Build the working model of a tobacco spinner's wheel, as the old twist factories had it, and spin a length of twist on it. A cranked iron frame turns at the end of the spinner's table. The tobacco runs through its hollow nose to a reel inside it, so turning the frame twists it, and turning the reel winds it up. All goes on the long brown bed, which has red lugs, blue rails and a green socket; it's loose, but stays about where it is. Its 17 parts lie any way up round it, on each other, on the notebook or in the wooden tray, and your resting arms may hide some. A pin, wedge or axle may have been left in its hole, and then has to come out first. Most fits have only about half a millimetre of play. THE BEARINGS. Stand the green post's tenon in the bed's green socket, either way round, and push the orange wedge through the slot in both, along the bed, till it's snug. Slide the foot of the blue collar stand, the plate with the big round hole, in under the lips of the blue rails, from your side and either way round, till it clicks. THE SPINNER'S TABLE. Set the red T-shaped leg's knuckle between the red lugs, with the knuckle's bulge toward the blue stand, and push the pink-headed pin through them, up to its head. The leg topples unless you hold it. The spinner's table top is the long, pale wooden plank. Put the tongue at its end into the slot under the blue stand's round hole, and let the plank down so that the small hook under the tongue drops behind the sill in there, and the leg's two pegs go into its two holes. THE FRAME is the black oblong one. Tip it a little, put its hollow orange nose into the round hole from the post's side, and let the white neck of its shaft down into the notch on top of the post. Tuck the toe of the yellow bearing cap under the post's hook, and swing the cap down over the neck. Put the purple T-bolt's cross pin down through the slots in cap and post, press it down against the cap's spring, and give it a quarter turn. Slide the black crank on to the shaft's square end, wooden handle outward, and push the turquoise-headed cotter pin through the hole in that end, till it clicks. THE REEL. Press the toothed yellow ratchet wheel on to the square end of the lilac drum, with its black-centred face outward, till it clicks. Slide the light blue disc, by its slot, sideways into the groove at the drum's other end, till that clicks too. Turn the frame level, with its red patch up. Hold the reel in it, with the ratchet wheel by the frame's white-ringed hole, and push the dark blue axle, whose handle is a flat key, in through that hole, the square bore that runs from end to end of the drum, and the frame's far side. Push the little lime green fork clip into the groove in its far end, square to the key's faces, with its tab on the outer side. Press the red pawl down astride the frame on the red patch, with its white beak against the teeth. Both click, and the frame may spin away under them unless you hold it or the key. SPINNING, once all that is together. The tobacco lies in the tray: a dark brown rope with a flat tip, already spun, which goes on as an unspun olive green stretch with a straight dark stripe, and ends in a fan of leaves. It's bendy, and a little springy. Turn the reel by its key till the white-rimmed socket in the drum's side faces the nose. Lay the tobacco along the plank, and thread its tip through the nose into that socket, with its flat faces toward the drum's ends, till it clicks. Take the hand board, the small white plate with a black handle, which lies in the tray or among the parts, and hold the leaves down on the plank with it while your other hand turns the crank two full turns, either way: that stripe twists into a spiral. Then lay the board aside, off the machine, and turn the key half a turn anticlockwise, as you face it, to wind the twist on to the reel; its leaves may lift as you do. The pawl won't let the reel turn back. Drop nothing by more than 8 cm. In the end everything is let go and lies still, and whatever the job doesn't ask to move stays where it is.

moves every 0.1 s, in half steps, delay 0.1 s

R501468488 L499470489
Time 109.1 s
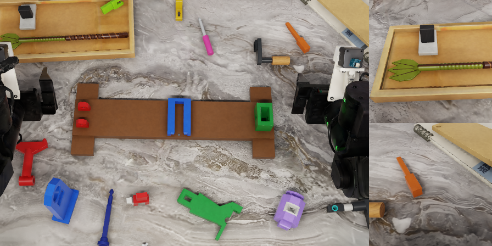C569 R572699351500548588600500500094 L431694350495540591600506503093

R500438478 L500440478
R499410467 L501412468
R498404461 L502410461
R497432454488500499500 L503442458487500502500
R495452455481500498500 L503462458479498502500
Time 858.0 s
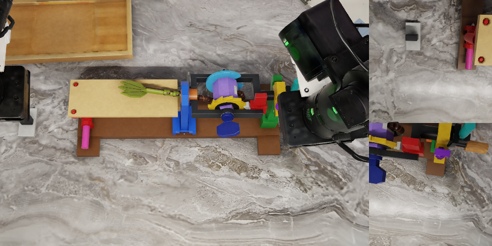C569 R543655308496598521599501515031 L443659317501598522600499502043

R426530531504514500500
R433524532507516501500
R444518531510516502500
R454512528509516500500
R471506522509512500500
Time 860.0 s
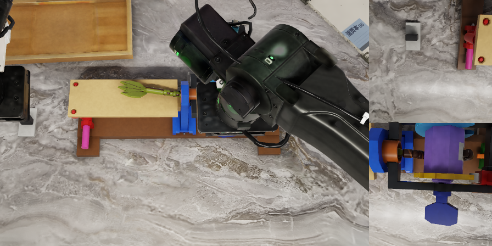C569 R522664315498598521600501505031 L443659317501598522600499502043

R502502504
hold
hold
hold
hold
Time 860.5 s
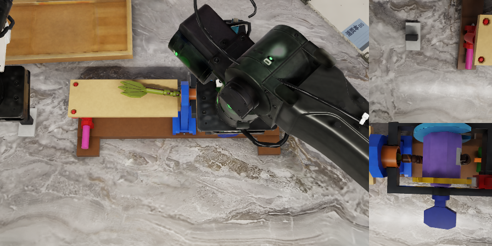C569 R522664316499597523600500504031 L443659317501598522600499502043

hold
R520482485499500498539
R536462475499500498539
R554444465500500500521
R567424459
R572412456
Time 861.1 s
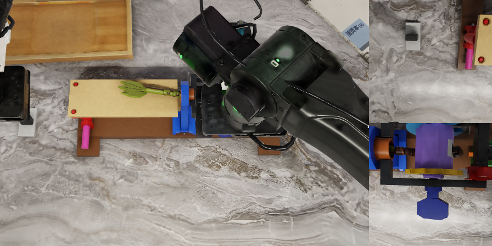C569 R526660313500597523600499504070 L443659317501598522600499502043

R572414456
R552442466
R534468474
R520486483
R512488489
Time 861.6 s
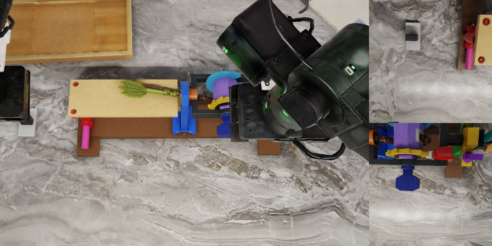C569 R534650309499597524600500503070 L443659317501598522600499502043

R509488491
R508488494
R506488495
R504488495
R502490495
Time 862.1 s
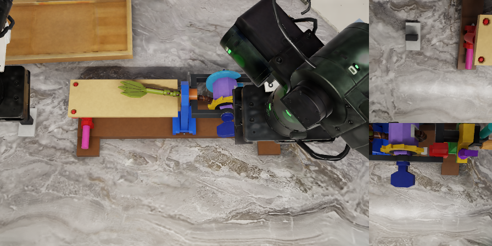C569 R535650308500597523600499504070 L443659317501598522600499502043

R498494496
hold
hold
R498504501
hold
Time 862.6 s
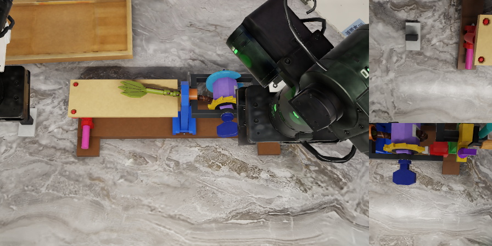C569 R535648307499597524600500504070 L443659317501598522600499502043

hold
hold
hold
hold
hold
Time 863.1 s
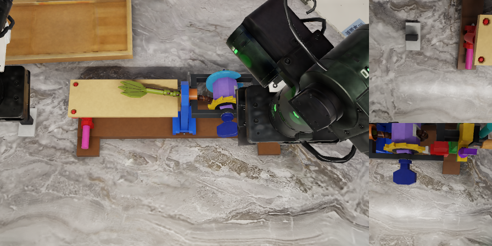C569 R535648307498597524600501504070 L443659317501598522600499502043

hold
hold
hold
hold
hold
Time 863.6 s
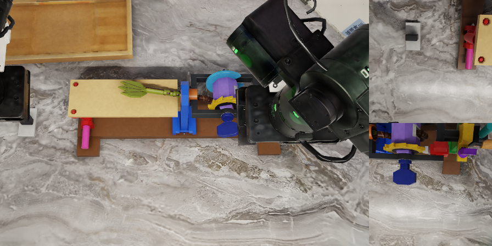C569 R535648307498597524600501504070 L443659317501598522600499502043

hold
hold
hold
hold
hold
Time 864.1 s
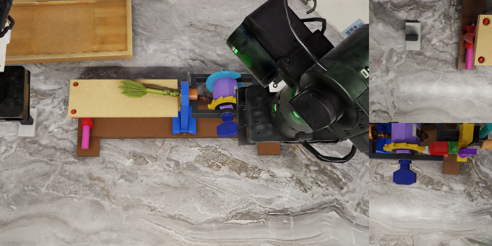C569 R535648307498597524600501504070 L443659317501598522600499502043

done
